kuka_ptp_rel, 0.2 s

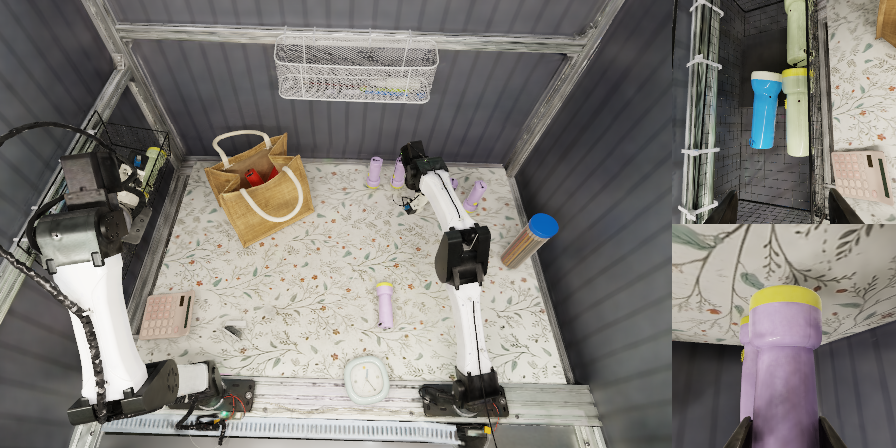R joints 11 147 139 -66 47 -110, 560 -317 111, 33 -68 -66, 91 42 2, 36. L joints 12 79 117 -86 -22 32, 263 424 407, 54 49 -69, -2 -81 -59, 53. Camera -98 6 968, 53 1 -85, 2 -100 0

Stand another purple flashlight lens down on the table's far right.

R: PTP_REL {A1 -0.38, A2 0.32, A3 0.33, A4 0.97, A5 0.05, A6 -2.71}
R: GRIP(0.0)
L: GRIP(53.3)
